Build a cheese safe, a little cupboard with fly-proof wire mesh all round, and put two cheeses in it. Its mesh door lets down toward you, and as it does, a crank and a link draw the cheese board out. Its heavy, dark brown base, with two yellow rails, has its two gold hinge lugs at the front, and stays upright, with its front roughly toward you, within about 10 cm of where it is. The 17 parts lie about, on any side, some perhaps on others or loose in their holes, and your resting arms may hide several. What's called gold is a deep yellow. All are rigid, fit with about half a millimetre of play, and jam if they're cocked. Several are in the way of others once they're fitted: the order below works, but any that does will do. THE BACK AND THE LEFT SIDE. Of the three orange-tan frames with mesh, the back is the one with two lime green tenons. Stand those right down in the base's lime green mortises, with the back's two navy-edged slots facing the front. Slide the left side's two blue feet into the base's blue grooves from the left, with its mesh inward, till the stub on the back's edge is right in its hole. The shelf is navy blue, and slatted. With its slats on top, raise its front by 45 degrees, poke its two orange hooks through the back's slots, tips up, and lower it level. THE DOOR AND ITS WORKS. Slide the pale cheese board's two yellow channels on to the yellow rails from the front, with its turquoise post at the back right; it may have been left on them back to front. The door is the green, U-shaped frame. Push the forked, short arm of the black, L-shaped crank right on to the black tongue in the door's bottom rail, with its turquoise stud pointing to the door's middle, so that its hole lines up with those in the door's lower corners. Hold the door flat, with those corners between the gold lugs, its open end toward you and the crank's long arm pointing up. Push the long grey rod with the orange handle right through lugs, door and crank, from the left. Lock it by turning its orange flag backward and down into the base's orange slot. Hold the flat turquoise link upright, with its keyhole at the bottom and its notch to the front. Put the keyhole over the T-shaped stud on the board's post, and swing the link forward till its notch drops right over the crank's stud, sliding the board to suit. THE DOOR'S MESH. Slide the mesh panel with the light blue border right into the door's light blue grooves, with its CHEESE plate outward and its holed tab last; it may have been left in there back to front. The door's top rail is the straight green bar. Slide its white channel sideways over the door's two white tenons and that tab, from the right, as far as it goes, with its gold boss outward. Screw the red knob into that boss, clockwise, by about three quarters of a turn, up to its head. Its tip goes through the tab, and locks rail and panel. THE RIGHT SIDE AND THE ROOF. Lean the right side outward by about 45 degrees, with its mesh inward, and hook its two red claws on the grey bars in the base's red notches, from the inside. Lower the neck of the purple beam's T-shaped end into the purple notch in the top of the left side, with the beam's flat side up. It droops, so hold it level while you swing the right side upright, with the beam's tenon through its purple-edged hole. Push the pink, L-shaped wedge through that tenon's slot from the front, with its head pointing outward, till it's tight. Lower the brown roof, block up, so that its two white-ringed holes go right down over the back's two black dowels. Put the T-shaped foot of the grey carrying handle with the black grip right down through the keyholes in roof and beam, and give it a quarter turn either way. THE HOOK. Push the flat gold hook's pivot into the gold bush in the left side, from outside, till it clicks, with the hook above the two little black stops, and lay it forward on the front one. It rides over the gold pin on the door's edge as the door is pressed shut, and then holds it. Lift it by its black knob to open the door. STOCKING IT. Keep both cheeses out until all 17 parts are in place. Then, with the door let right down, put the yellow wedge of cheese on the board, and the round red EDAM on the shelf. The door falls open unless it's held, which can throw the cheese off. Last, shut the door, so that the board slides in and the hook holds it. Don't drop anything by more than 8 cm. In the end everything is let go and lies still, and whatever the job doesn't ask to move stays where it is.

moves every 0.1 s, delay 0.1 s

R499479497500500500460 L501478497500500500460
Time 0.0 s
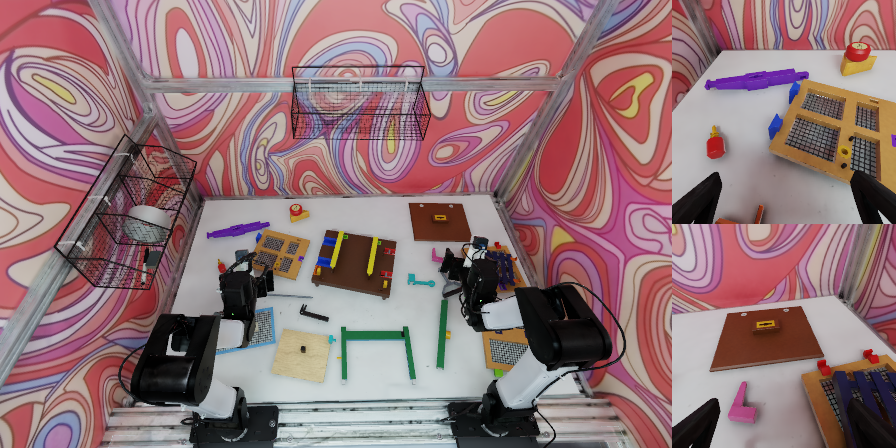C551 R594699386515530594598505483092 L435702373484540590599506515092

R499458495500500500460 L501456494500500500460
R499438490497499500472 L502436491497502500472
R499431488493497499492 L503430490493503499492
R498451483482495498500 L507450483481506499500
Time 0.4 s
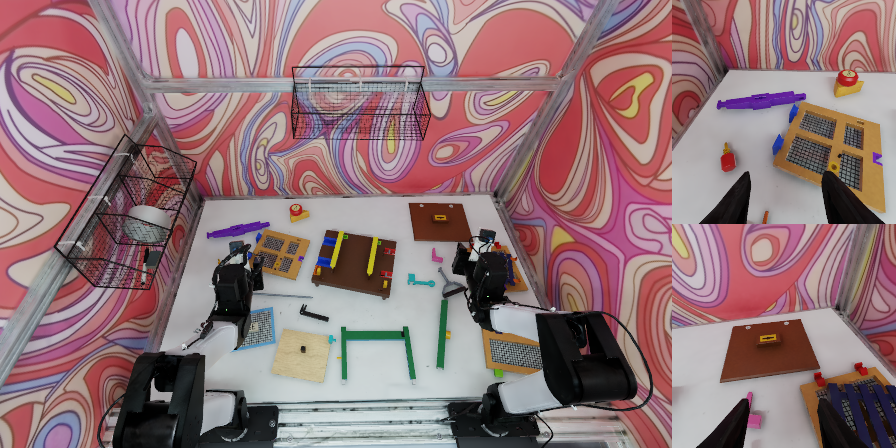C551 R594684385514527595598506484048 L435685373484534593599504515047

R496477477472493497500 L512473475470509499500
R495500470468492498500 L513491465466510499500
R495509464468492498500 L512498456468510498500
R495508462472493499500 L511499451472509498500
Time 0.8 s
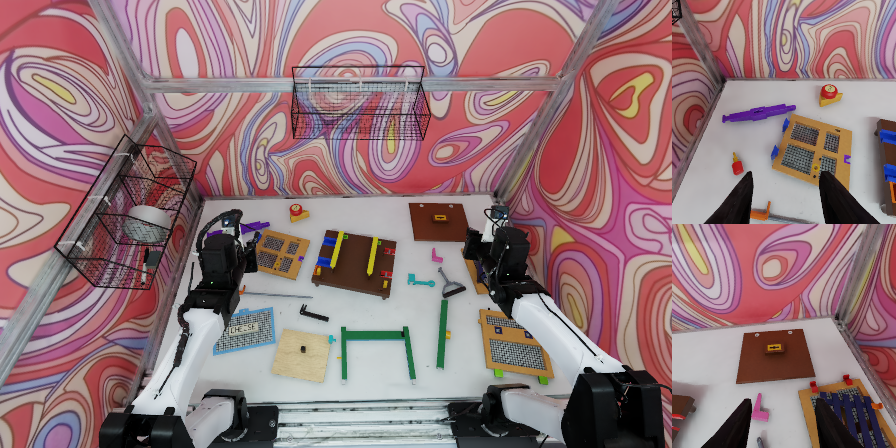C551 R593667381510540591599502488046 L438666370491548588600505508046

R494500458476493499500 L510496449475509497500
R495493455479494500500 L510490450479508497500
R496490455482494500500 L509489452482507497500
R497491464486495500500 L507493461486506497500
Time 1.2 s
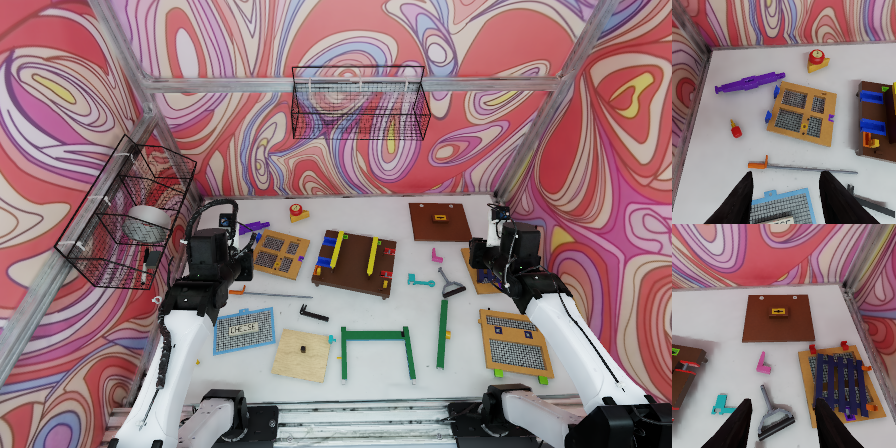C551 R591666370505559581600500494046 L440661358498564577600503500046

R497495468488496500500 L505499473489504498500
R497497471490497501500 L503503484492503499500
R497494473492497501500 L503502490495502499500
R498490477495497501500 L502499494
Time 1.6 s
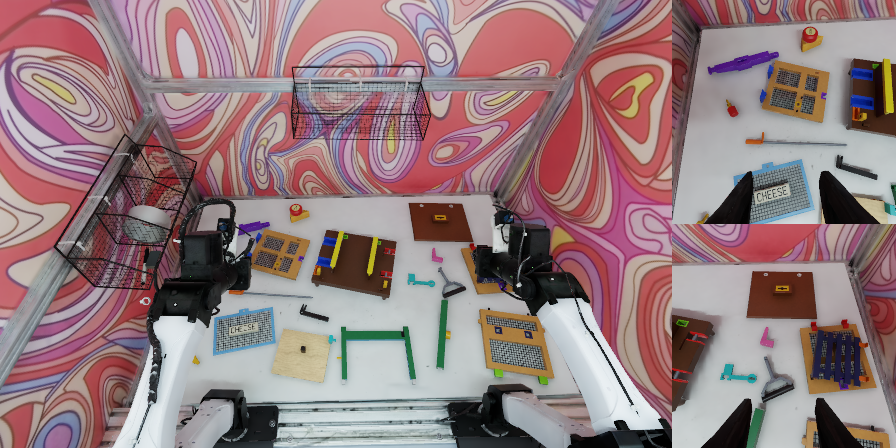C551 R590665360502569573600500498046 L441661350501572570600501497046

R498489481496498500500 L502496497
R499490484497498500500 L502495498
R499490486497498500500 L502495499
R499490487 L501497499
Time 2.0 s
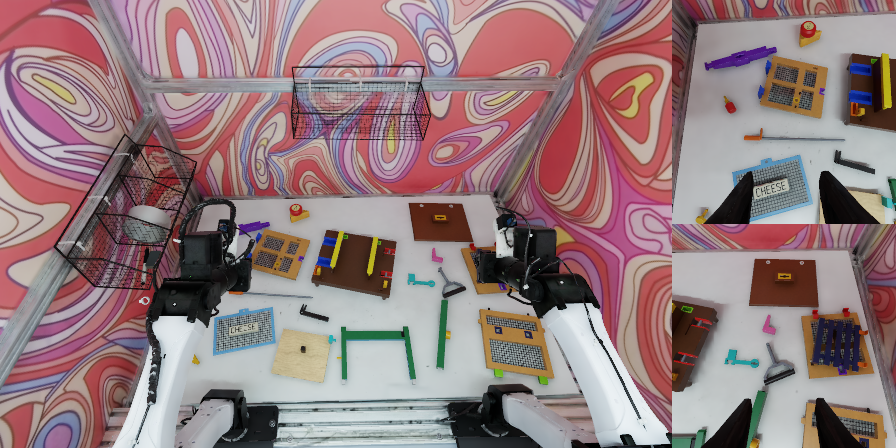C551 R590664356501572569600500499046 L442660350502572569600501496046

R499489487499498500500
R499489488499498500500
R499490492
R500491495
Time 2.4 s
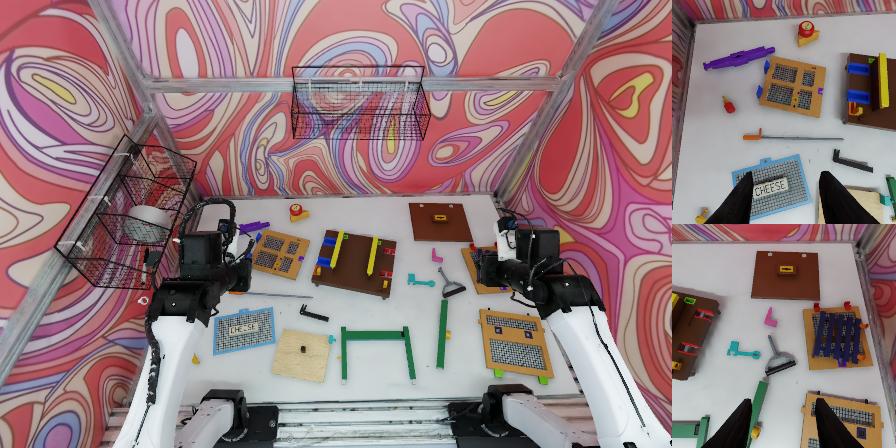C551 R590663353500574568600500500046 L442660349503573569600500496046

R500492496
R500492497
R500491498
R500491499
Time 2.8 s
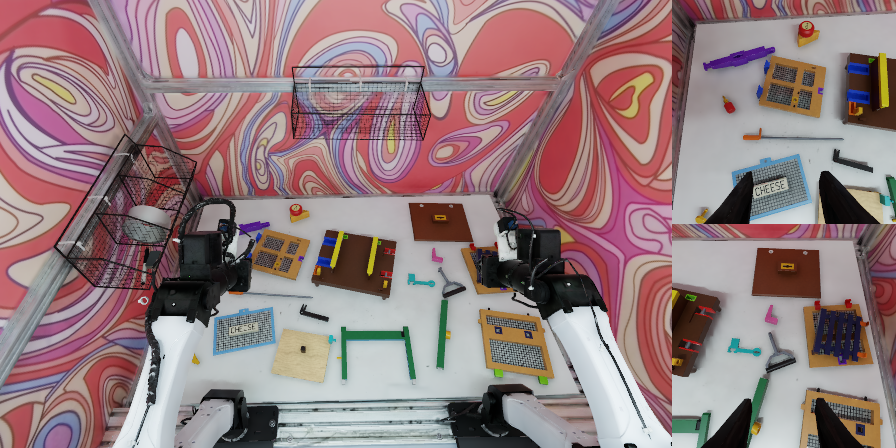C551 R590663353499574567600500501046 L442660349503573569600500496046

R500494499
R500498499
hold
hold
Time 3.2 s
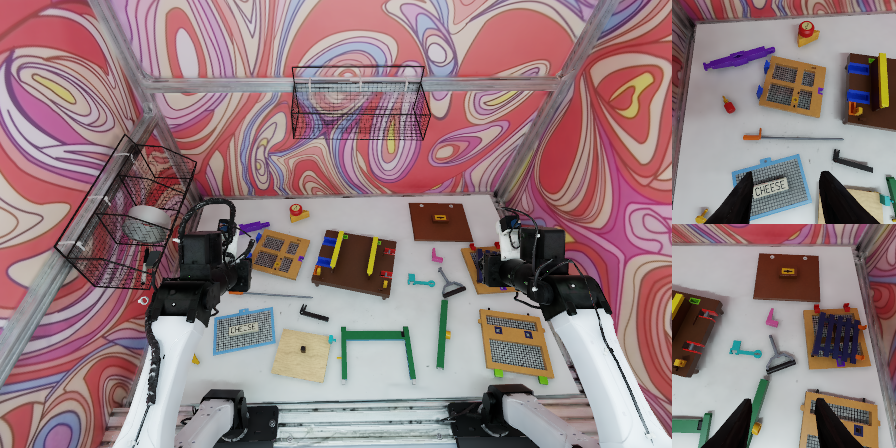C551 R590661352499573568600500501046 L442660349503573569600500496046

hold
hold
R505507497496497495520 L511499495503507499500
R510515494493493489520 L522499490505513498500
R514521491490489484511 L531500485507518497500
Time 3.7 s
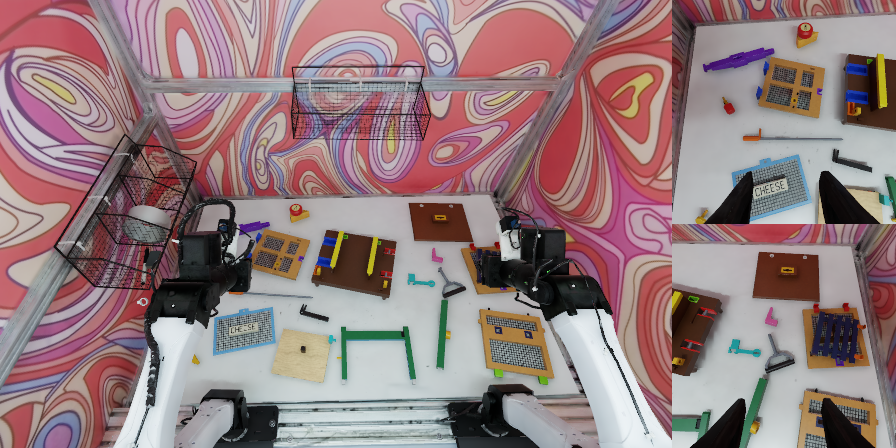C551 R591661352500574568600498502060 L443659349504571570600500494046

R515526490487486482500 L536506483506521496500
R516531489484484481500 L537509484505522496500
R516535487483483481500 L537509485505523496500
R516536486482482482500 L537507486506523496500
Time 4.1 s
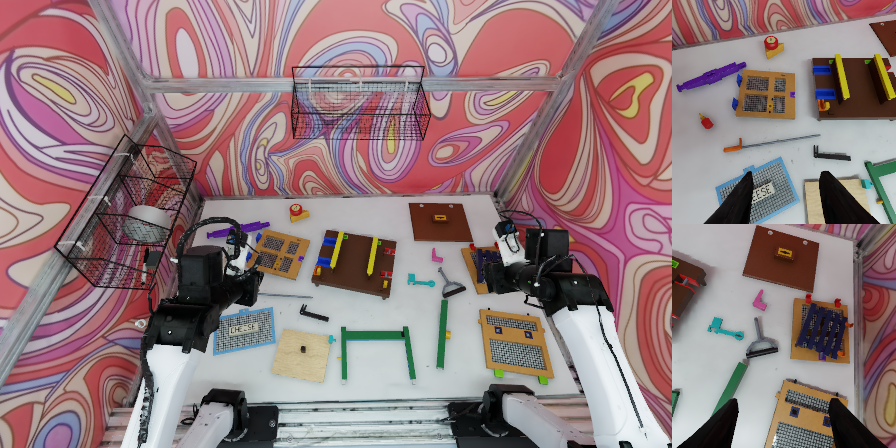C551 R596666350504580560597482517066 L453658342522564574596498473046

R516536485482481483500 L538506485507523496500
R517535485482480484500 L538505485507523496500
R516535484481479485500 L538505485507523496500
R516535484481479486500 L537505485507523496500
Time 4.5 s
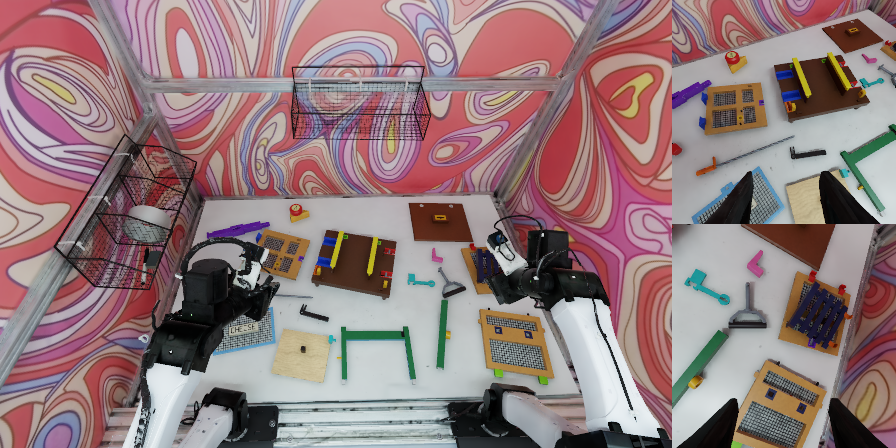C551 R601673347508586551590472534066 L462658338538557573589498455046

R515535484481478488500 L537506485507522496500
R515535482480477489500 L526506490505516497500
R515535482480477490500 L516504495503510498500
R514535481480476492500 L508503499501505499500
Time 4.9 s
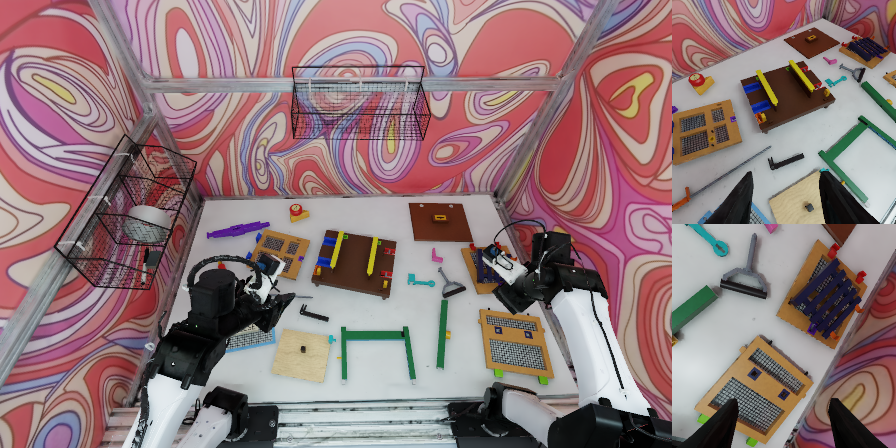C551 R607680344510591539578468554066 L471658333553551568579499439046

R514535481480475493500 L506505500500503499500
R513535480480475495500 L505507500
R512535480481474497500 L504507500
R511535479481474499500 L503507500
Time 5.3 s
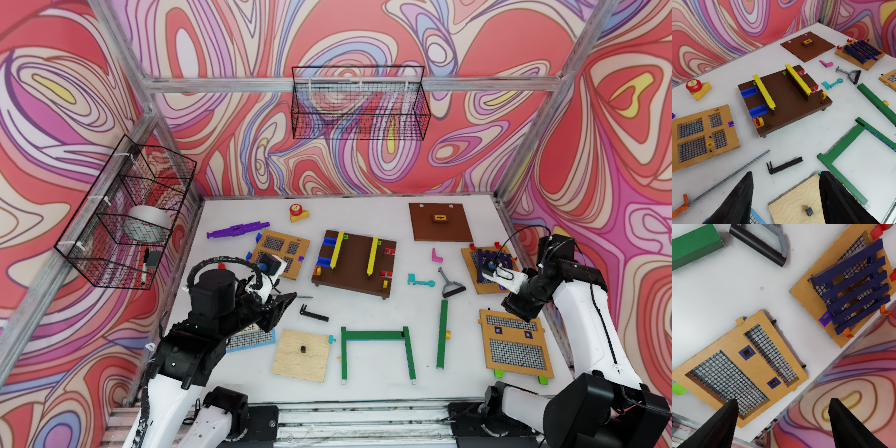C551 R613688340510596527562472574066 L472658333555549568578500437046

R511534479481473500500 L502504500
R508532480482474502500 L502502500
R506529481484476503500
R503526483486479504500
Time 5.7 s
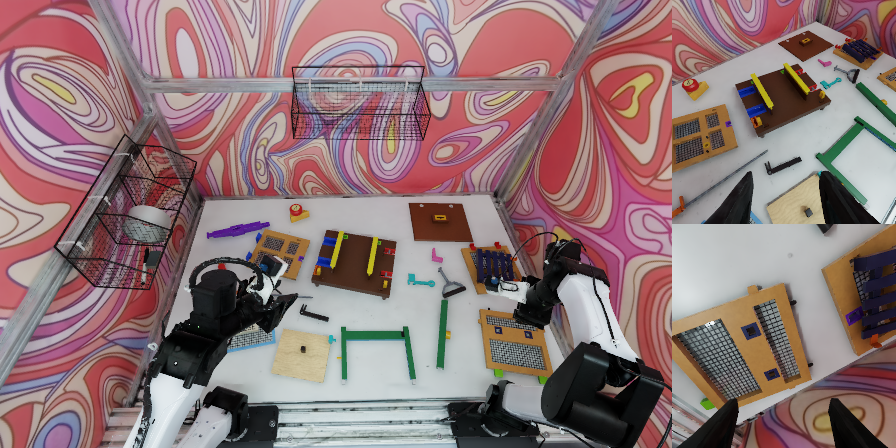C551 R619696337508599515543483589066 L472659333556549567577499437046

R499520486490485504500
R497518487491487504500
R497516487492489504500
R497518487491490505500
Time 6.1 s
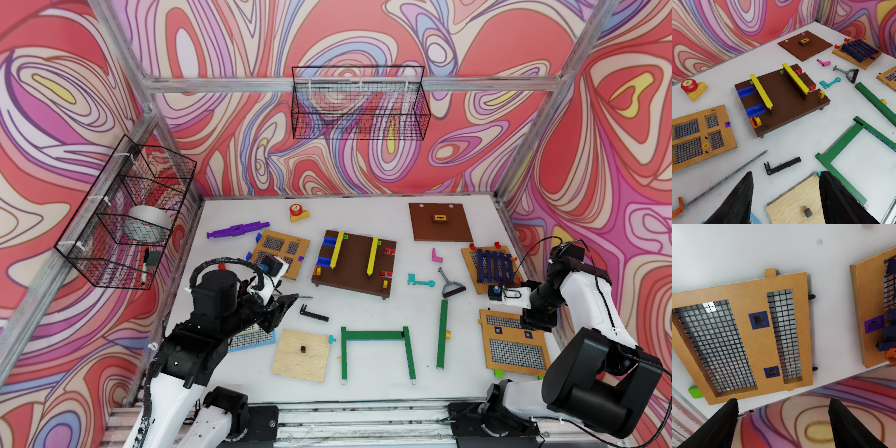C551 R622699335507599510528489595066 L473659333556549567577499436046

R497519487491491506500
R497518487491491506500
R497517487491491505500
R495514488492493505500
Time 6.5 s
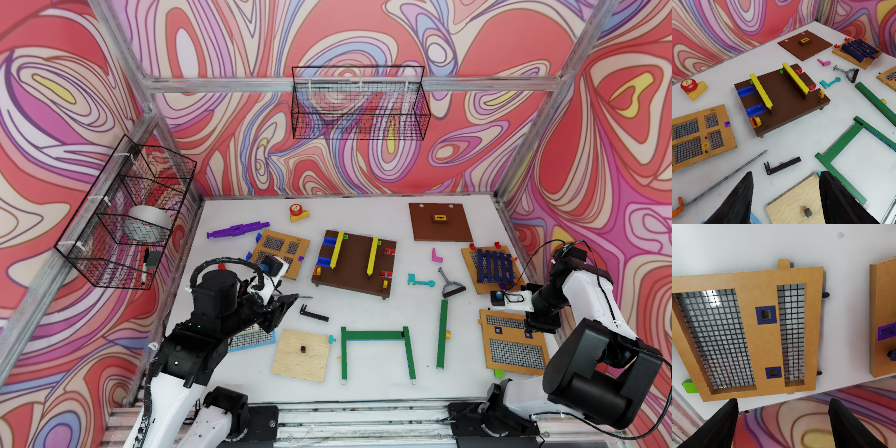C551 R623702334505600506522493597066 L473659333556550567577499436046

R494512489493495505500
R494510489494497504500
R493509490495498504500
R492509490495499504500
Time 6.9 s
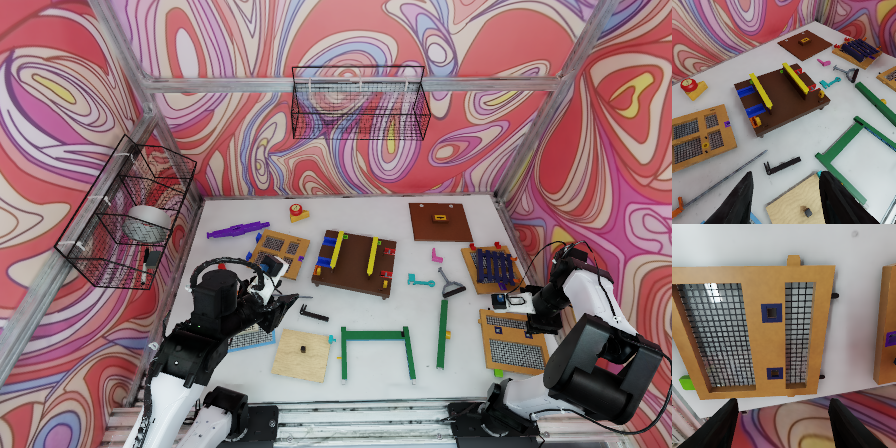C551 R624703334504600505518495598066 L473659333556550567577499436046

R492509490495499504500
R492508490495500504500
R494506492496500503500
R496503494497500502500
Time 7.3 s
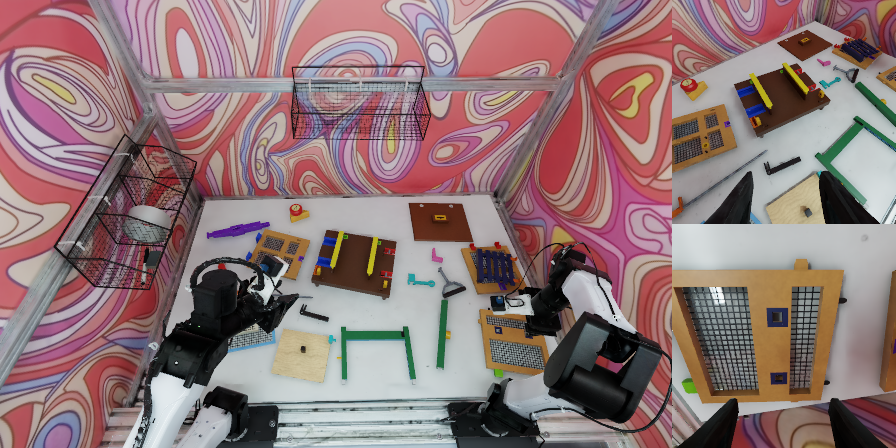C551 R623704333502600503517497598066 L473659333556550567577499436046

R497501496
R498500497
R499500498
hold
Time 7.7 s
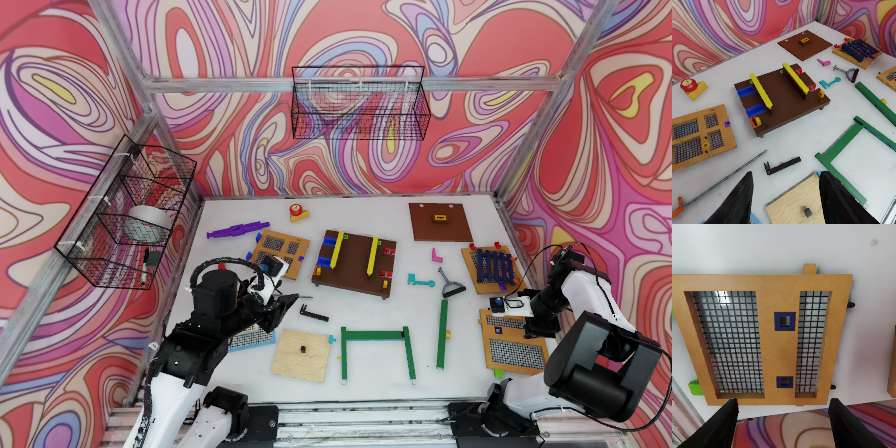C551 R622705331501600500517499599066 L473659333556550567577499436046

hold
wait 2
R500513499
R499524498
R500530499
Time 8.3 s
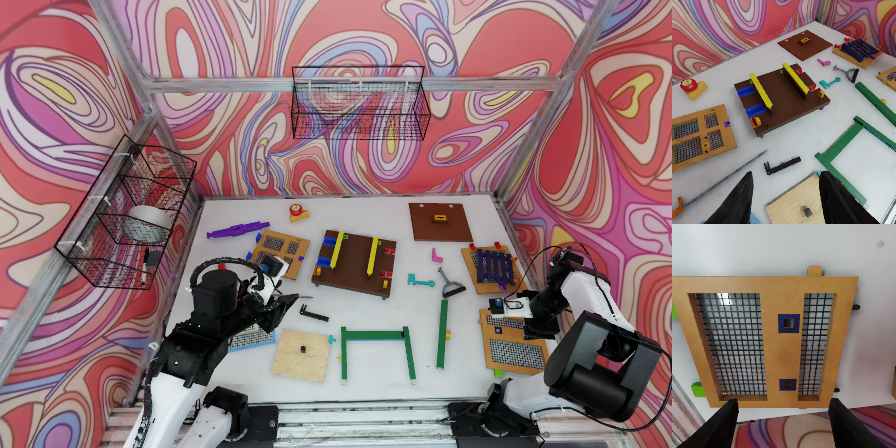C551 R621707330500600499517501599066 L473659333556550567577499436045

R504521505
R507515510504500498500
R508513511505500497500
R506514509504500498500
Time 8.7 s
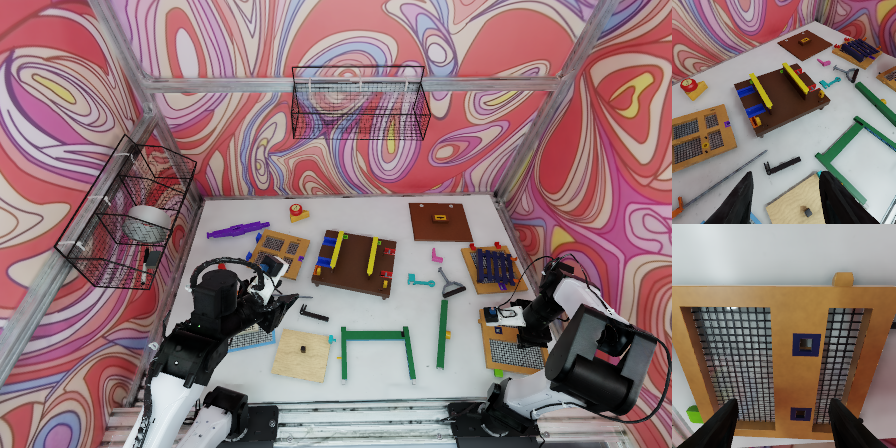C551 R620715329499600497517503598066 L473659333556550567577499436045

R505513507503500498500
R505510509503500498500
R505506508504500498500
R505506508503500498500
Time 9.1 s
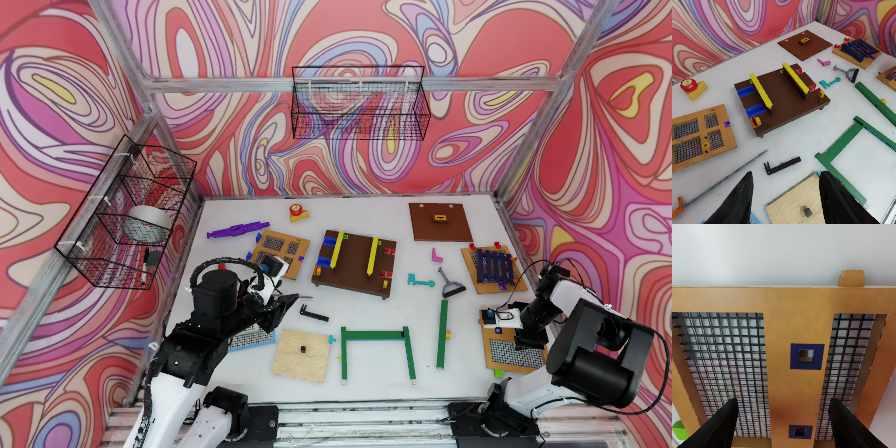C551 R621719329499600497517503598066 L473659333556550567577499436045

R504506507503500498500
R504508507503500498500
R504507506503500498500
R504504506503500498500
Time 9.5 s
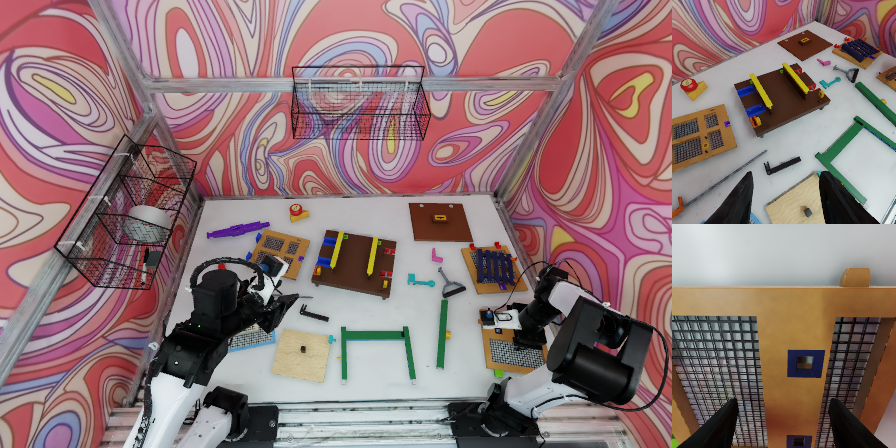C551 R621721329499600497517503598066 L473659333556550567577499436045

R504501506503500498500
R504500506
R503500505
R503500505
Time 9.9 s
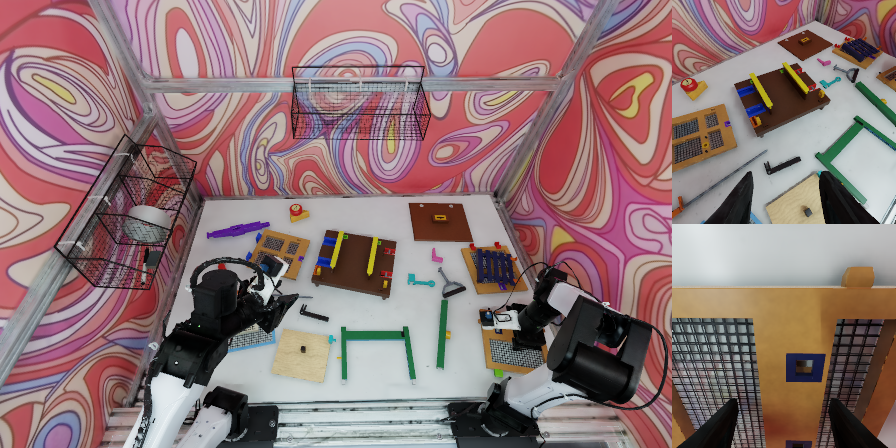C551 R621721329499600498517502599066 L473659333556550567577499436045

R503500504
R502500503
hold
hold
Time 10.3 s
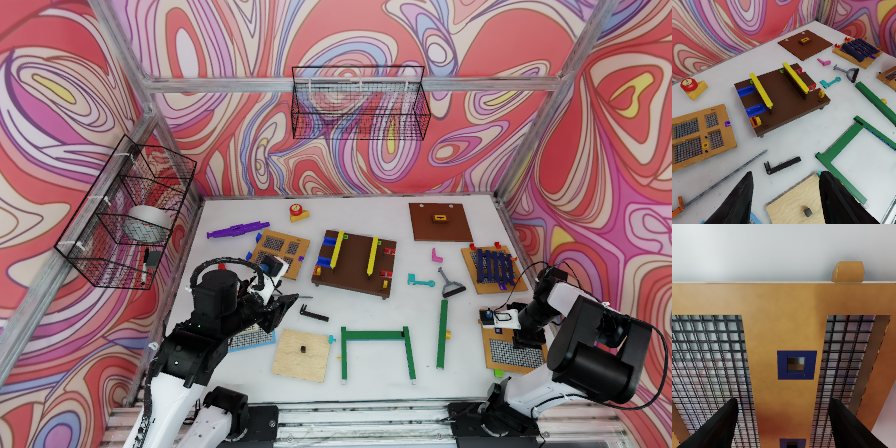C551 R621721330500600500517500599066 L473659333556550567577499436045

hold
hold
R500500500499500500460
R500500500499500500460
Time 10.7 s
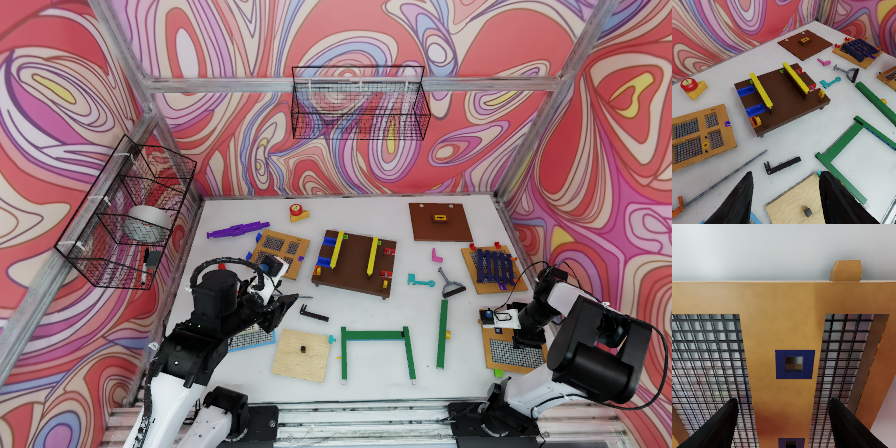C551 R622722331500600500517500599056 L473659333556550567577499436045

R500500500500500500460
R500500499500500500462
R500500500500500500462
R500500500500500500462
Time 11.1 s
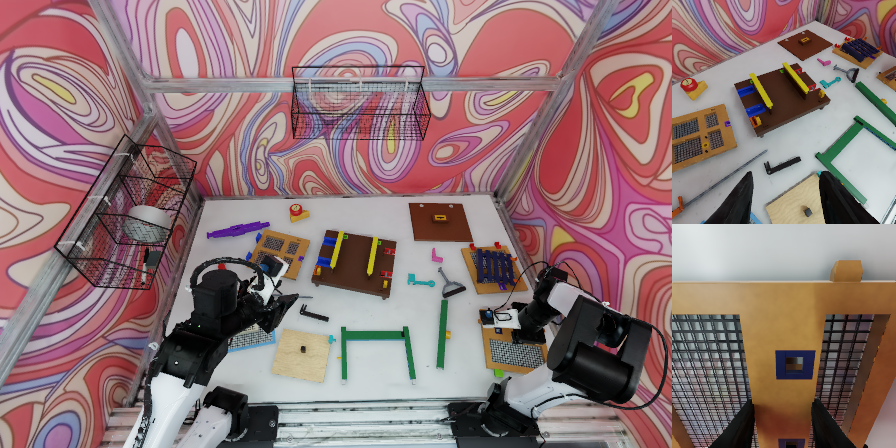C551 R622722331500600500517500599040 L473659333556550567577499436045

R500496500
R500492500
R500483500
R500474500
R500463501
R501456501
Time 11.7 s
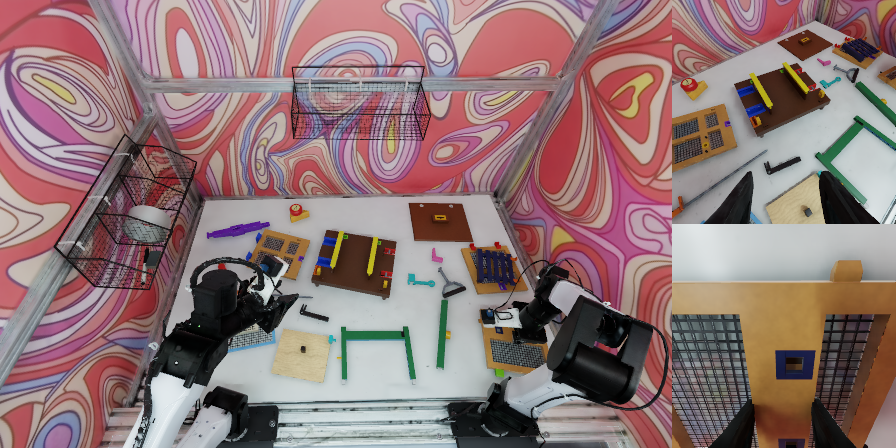C551 R622718331500600499517501599040 L473659333556550567577499436045

R500465499
R498478496
R497489495
R498491496
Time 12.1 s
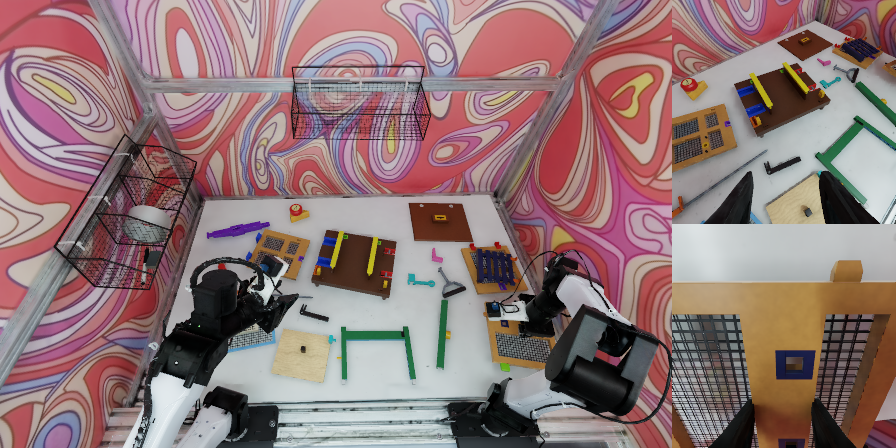C551 R622711331500600499517501599040 L473659333556550567577499436045

R500491499
R501491500
R501492501
R502493502
